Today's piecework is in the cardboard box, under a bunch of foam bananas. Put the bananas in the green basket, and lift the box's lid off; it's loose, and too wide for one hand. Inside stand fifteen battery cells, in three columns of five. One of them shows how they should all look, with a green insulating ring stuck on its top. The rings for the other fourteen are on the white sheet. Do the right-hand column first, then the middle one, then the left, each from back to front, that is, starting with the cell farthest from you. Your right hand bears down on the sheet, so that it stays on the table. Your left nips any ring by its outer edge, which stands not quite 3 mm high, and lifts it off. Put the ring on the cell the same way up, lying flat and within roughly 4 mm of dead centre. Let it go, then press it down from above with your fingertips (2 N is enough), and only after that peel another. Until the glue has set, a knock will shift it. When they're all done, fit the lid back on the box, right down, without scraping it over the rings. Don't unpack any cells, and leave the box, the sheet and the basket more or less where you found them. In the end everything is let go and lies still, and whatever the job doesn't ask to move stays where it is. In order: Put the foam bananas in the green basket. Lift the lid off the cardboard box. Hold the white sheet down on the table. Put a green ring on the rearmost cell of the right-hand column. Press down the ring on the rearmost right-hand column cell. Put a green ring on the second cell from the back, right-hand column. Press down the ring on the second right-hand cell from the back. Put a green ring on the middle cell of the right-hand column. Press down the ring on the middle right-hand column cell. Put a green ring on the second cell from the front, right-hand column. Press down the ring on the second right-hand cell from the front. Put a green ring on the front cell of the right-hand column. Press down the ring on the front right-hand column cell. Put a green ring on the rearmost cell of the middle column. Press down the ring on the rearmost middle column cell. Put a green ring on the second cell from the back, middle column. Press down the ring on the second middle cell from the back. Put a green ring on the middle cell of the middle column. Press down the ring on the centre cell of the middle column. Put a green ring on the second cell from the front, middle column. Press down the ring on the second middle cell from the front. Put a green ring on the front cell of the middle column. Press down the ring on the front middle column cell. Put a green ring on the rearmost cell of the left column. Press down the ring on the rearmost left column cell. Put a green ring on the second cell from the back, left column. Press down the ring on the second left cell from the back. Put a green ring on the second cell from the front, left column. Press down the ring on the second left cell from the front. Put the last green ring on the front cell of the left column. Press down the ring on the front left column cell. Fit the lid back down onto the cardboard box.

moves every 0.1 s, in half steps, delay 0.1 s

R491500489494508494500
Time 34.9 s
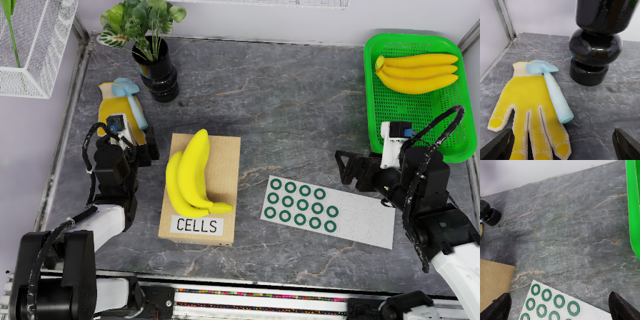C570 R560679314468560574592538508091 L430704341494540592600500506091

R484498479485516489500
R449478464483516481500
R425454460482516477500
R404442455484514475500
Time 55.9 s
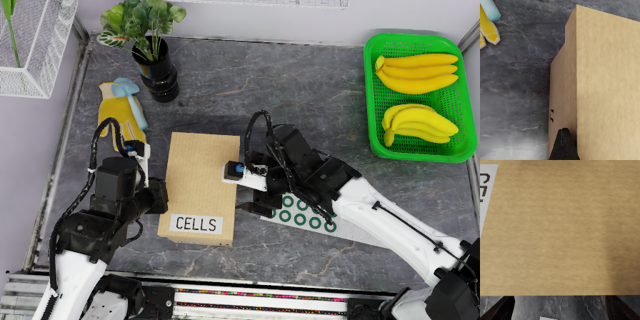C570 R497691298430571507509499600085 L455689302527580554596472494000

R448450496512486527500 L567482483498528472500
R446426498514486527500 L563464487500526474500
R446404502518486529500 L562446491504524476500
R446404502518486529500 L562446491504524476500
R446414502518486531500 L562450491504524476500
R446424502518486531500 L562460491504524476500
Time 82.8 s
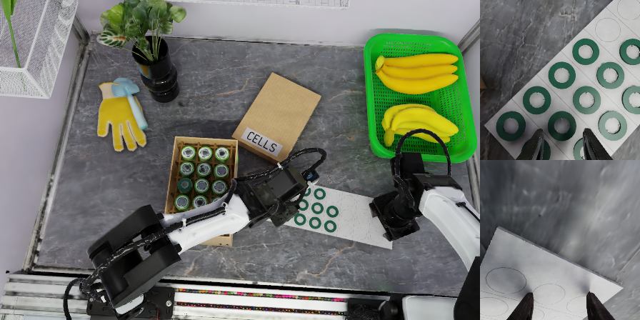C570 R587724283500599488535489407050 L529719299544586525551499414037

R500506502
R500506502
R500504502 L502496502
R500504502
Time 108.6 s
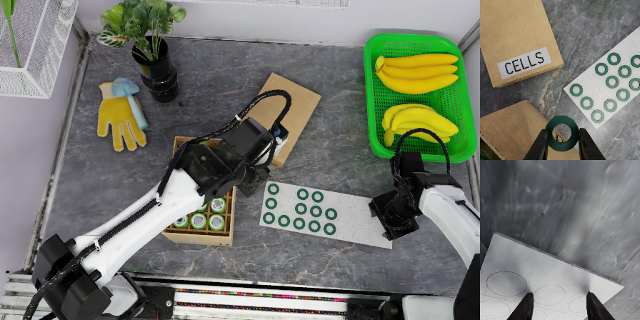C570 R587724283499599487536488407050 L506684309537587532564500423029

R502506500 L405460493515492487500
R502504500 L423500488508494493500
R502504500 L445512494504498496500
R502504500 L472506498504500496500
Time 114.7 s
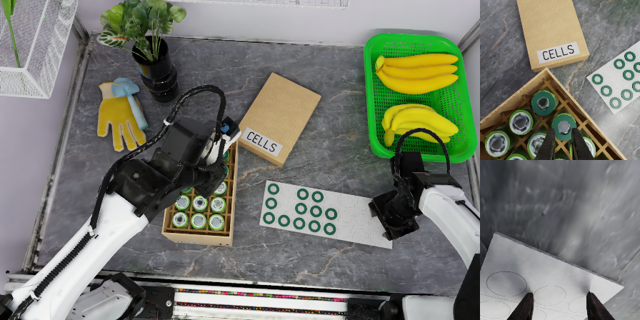C570 R587724283499599487536488407050 L487677309540581542570502429017

R502504500
R502504500 L500520496494500502500
R502504500 L498538494488500507500
R502504500 L497552492485500509500
R502504500 L497564490481500511500
R502504500 L495560490483500511500
R502504500 L495548490487500509500
R502506500 L495536490488500507500
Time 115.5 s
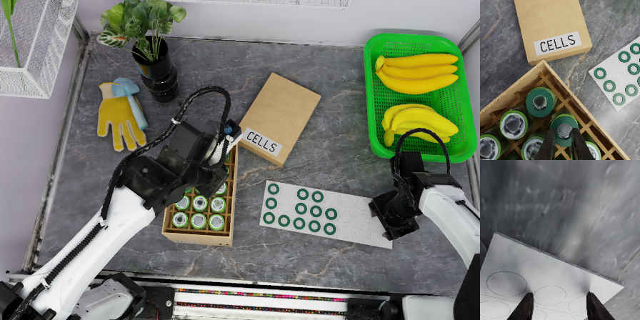C570 R587724283499599487536488407050 L487683309537585537570501429017

R502504500 L497530492490502505500
R502504500 L495532492490500505500
R502504500 L495534490490500507500
R502504500 L495530490490502505500
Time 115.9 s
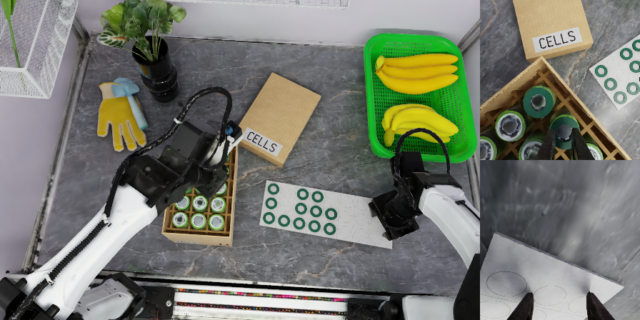C570 R587724283499599487536488407050 L487685309536586536570501429017

R502504500 L497526490490502505500
R502504500 L497524490492502505500
R502504500 L497524490492502505500
R502504500 L497522490492502505500
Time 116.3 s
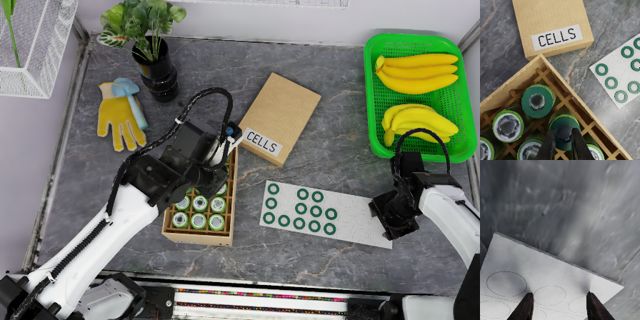C570 R587724283499599487536488407050 L487685309536586536570500429017

R502504500 L497522490492502505500
R502504500 L497520492492502503500
R502504500 L497514492
R502506500 L497510492
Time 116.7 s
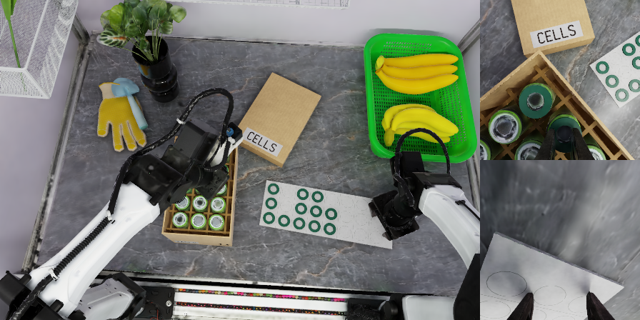C570 R587724283499599487536488407050 L487687309535587534570500429017

R502504500 L497510492
R502504500 L498510494
R502504500 L498510494
R502504500 L498510494
R502504500 L498510494
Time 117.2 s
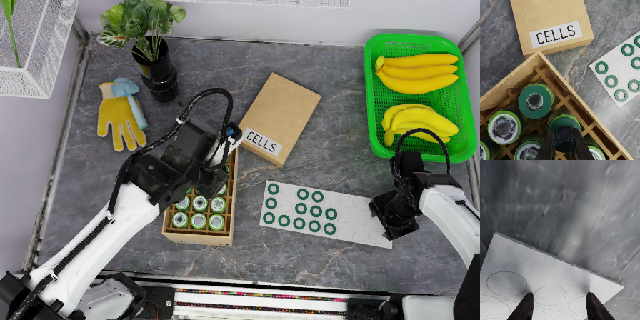C570 R587724283499599487536488407050 L487687309536587534570499429017

R502504500 L498510494
R502504500 L500484502506500498500
R502504500 L505458512515498493500
R502504500 L505440510519500489500
R502504500 L502420506525500486500
R502504500 L504408498523494486521
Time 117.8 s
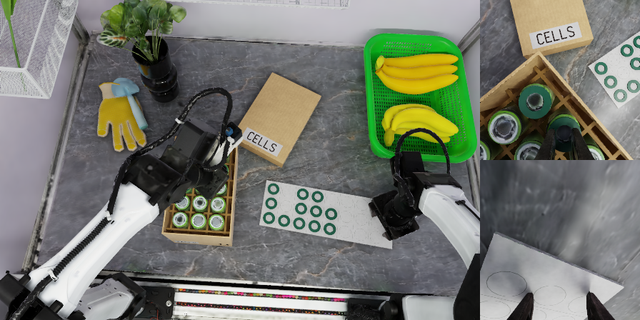C570 R587724283499599487536488407050 L487685308537586535570499429017

R502504500 L507404491519488491521
R502504500 L561418479517488489511
R502504500 L614428465517490485500
R502504500 L657458452517496481500
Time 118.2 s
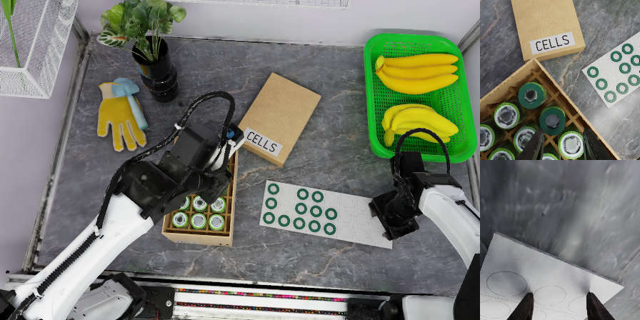C570 R587724283499599487536488407050 L494678302539584538569500427037

R502504500 L671480455514496477500
R502506500 L656518470514496473500
R502506500 L641542481516498469500
R502504500 L606568494514498471500
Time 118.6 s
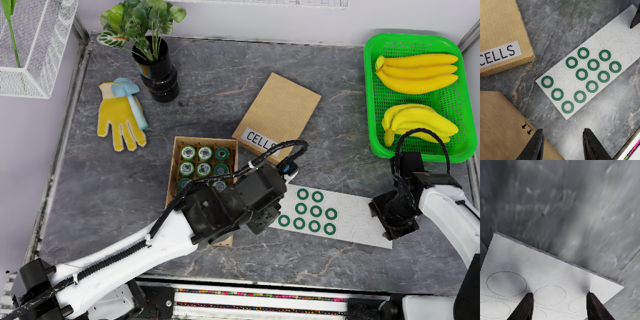C570 R587724283499599487536488407050 L515686290543584533563498422037

R502504500 L584586500512498475500
R502504500 L566578503510498479500
R502504500 L559566506511498483500
R502504500 L549546510509496487500
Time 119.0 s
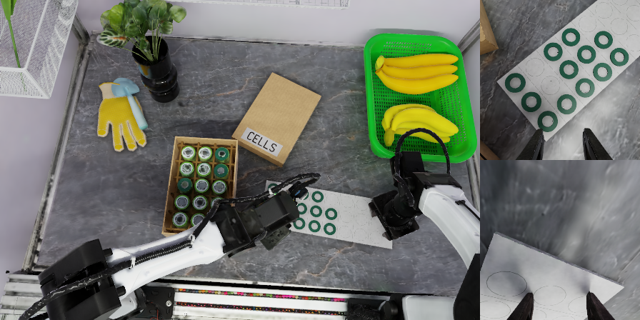C570 R587724283499599487536488407050 L521711285542586529561497420037

R502506500 L541536513508496493500
R502504500 L533520518508496495500
R502504500 L529510516508496495500
R502504500 L529492516509496491500
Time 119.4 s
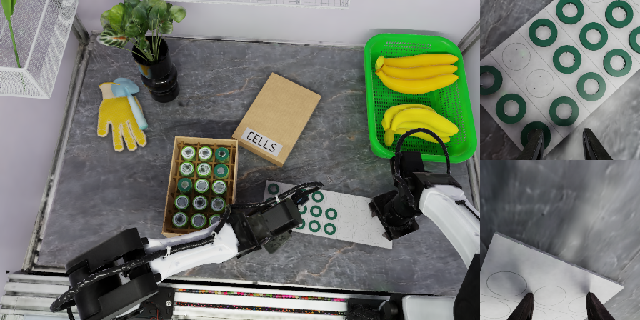C570 R587724283499599487536488407050 L522722284538589526560498420037

R502504500 L529478518511496489500
R502504500 L529470518511496487500
R502504500 L529470516511496487500
R502504500 L529470516511496489500
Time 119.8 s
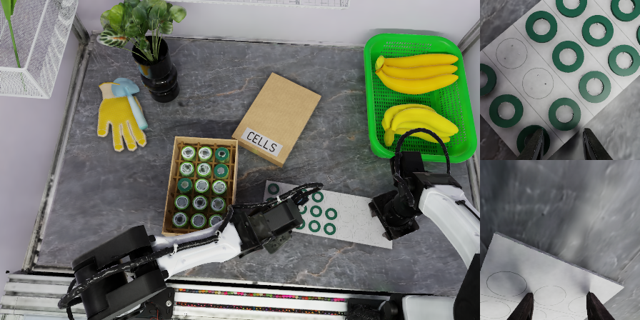C570 R587724283499599487536488407050 L523723284538589526560498420037

R502504500 L527470516511496489500
R502504500 L525472514509496489500
R502504500 L523474514507496489500
R502504500 L519478513505496492500
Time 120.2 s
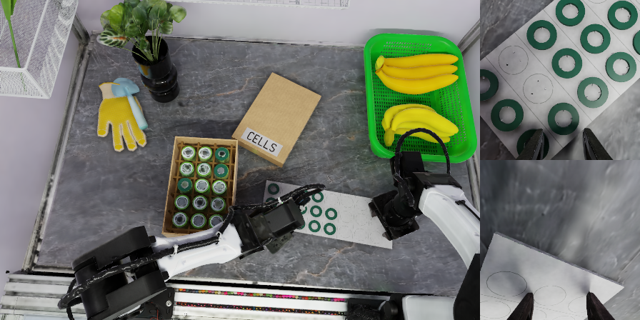C570 R587724283499599487536488407050 L524721285539587529561499421037

R502504500 L513484507504498494500
R502504500 L506492502
R502504500
R502504500
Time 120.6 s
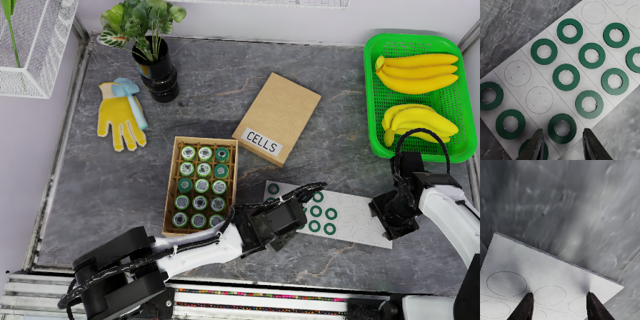C570 R587724283499599487536488407050 L526719287541585531562499422037

R502504500
R502504500 L498506498498500502500
R502504500 L498514496496502504500
R502504500 L498522496496502506500
R502504500 L496528494497502508500
R502504500 L498530494495502508500
R502504500 L496526496497502508500
R502504500 L498524496496502506500
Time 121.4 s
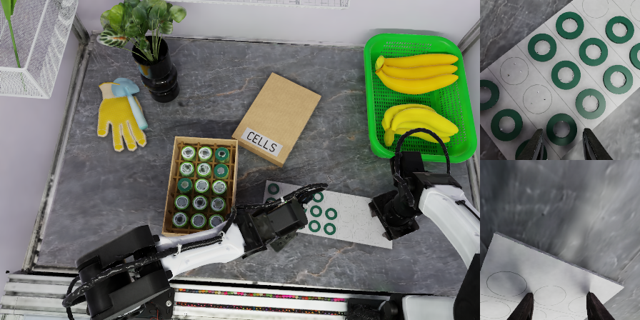C570 R587724283499599487536488407050 L526722286540587530562499422037

R502504500 L496524496497502508500
R502504500 L496522496496502506500
R502504500 L496518496496502506500
R502504500 L496516496496502504500
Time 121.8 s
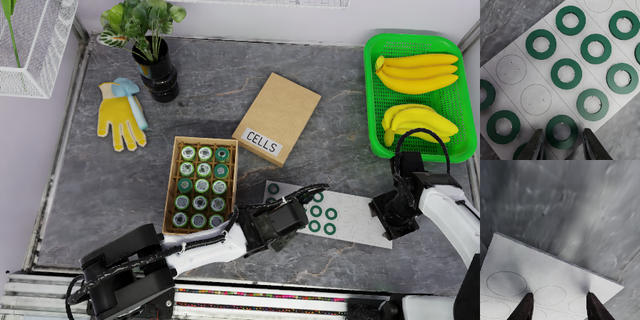C570 R587724283499599487536488407050 L526723286539587530562499422037

R502504500 L496514496
R502504500 L496514496
R502506500 L496514496496502504500
R502504500 L496514496
R502504500 L498510496
R502504500 L498506498
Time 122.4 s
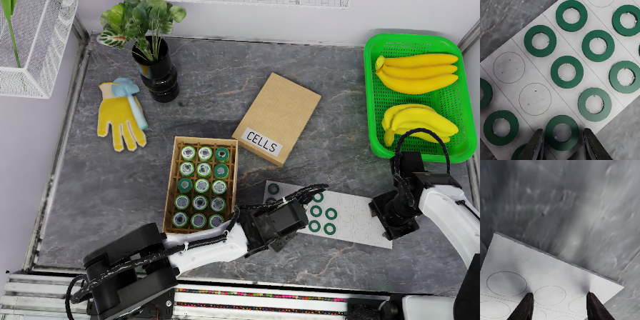C570 R587724283499599487536488407050 L526724286538588530562500422037

R502504500 L496504498
R502504500 L496504498
R502504500 L496504498
R502504500 L496504498
R502504500 L496504498
R502504500 L496504496
R502504500 L496504496
R502504500 L498504496
R502504500 L496504498
R502504500 L496504498
R502504500 L496504498
R502504500 L498504496
R502504500 L498504496
R502504500 L498504498
R502504500 L496504498
R502504500 L496504498
R502504500 L498504498500500502488
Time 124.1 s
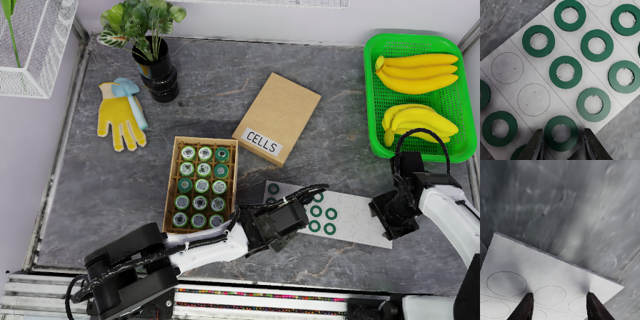C570 R587724283499599487536488407050 L526724286538588529561500421037

R502504500 L498502498500500502488
R502504500 L498504498500500502493
R502504500 L498504498
R502504500 L498504498
